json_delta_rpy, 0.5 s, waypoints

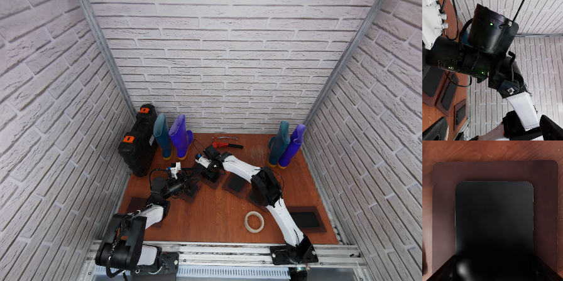R 442 61 22, 25 33 -91, 80 -60 1, 73. L 320 114 211, 49 -87 1, 0 1 100, 93. Camera -78 74 936, 64 -4 -77, -6 -100 1

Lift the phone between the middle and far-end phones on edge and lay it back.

{"right": {"position": {"x": -9.4, "y": 4.2, "z": 45.9}, "rotation": {"roll": 8.1, "pitch": 4.4, "yaw": -3.8}, "grip": 0.64}, "left": {"position": {"x": 3.6, "y": 4.8, "z": 0.4}, "grip": 1.00}}
